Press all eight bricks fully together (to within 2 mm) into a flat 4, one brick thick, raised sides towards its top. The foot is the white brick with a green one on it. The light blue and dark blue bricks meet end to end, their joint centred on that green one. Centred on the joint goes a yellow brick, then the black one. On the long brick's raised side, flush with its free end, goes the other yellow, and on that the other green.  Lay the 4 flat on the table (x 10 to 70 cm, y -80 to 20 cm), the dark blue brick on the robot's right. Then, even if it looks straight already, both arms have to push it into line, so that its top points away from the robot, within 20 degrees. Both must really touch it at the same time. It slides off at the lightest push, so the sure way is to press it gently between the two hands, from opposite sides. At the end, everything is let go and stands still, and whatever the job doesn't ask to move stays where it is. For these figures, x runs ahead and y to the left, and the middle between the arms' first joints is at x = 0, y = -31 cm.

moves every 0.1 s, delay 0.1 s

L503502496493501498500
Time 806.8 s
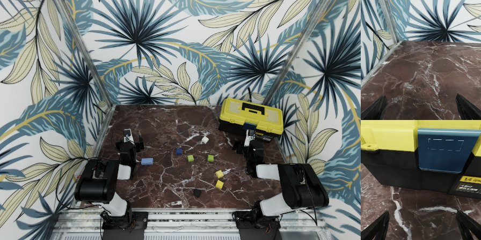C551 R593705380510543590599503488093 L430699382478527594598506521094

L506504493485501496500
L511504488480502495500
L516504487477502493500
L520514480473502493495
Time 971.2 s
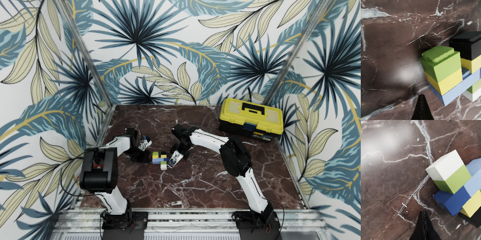C551 R491723355459589480420475554000 L458721353542591501588459474000

R488495500 L507499499501497501500
R491495500 L507499500502497501500
R491495500 L507498501502497501500
R490495501 L507498502503497501500
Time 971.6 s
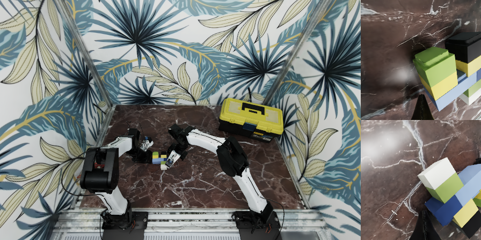C551 R488723355460589479419475553000 L460721353542591501588459475000

R492495501 L506497502503498501500
R493495501 L504497502503498501500
R491495501 L505497501503498501500
R491495501 L505497501
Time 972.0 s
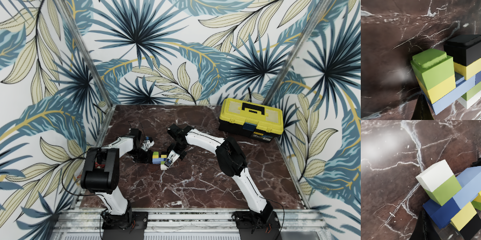C551 R487723355461589478419477553000 L461722353542591501588460476000

R491495501502499502500 L504497501
R491495501502499503500 L504497500
R491496501502499503500 L504497500
R491496501502499503500 L504497500
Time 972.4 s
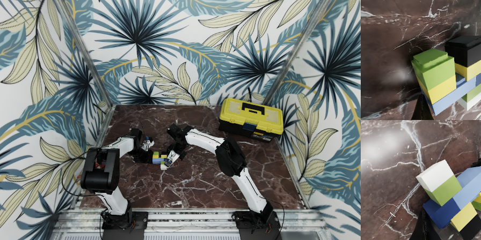C551 R488723355461589478419478553000 L461722353541591502589461477000

R492496501502499502500 L504497500
R492496501502499502500 L504497501
R492496501502499503500 L504498501
R492496501501499503500 L503498501
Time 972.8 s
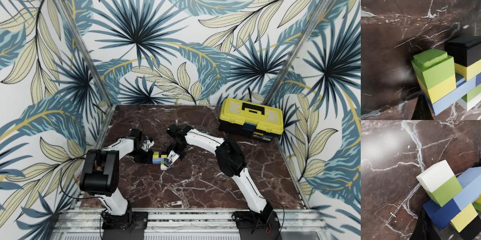C551 R488723354462590479418478553000 L461721353540592504590462477000

R492496502501499503500 L504499500
R492496502501499504500 L503499499
R493496502501499504500 L503499499
R493496502501499504500 L504499499
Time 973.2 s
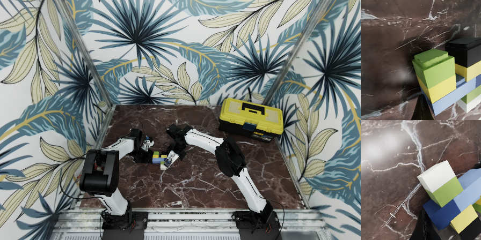C551 R487723354462590478418479553000 L461721353539592505590463477000

R493496502501499504500 L504499499
R493496502501500504500 L503499499
R494496502501500504500 L503499499
R494496502501499503500 L503499499
R494496502501500503500 L503499499
R494496502501500503500 L503499499
R494496502501500503500 L503499499
R494496502501500503500 L503499499
R494496502501500503500 L503499499
R499496502501500503500 L498499499
R504496502501500503500 L493499499
R509496502501500503500 L488498499
R515495501 L485498499
R524488501 L480491498
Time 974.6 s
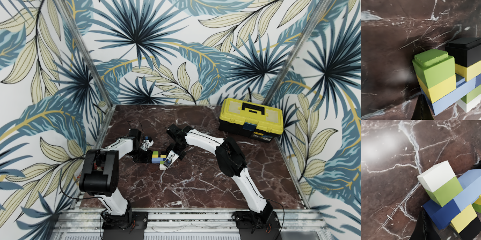C551 R486723354458588479419474552000 L460721353541591505589461476000

R534481501 L473484498
R546466501499501496519 L464471500499500502519
R556454501499501495519 L453461502500500504519
R563448500498502493540 L449457500499500506540
